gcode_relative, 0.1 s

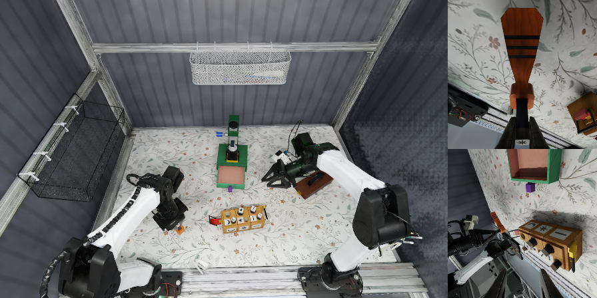R 294 -112 173, -5 78 -63, -18 -62 -76, 35. L 165 221 109, -11 -12 -99, 68 -73 1, 13. Camera -122 54 880, 63 -1 -77, -2 -100 -1

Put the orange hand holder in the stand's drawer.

T1 G91 G1 X-15.3 Y-3.1 Z-0.2 A2.3 B-2.7 C-0.5 S40.8
T2 G91 G1 X5.4 Y8.5 Z0.7 A-0.1 B-0.9 C-4.2 S0.0
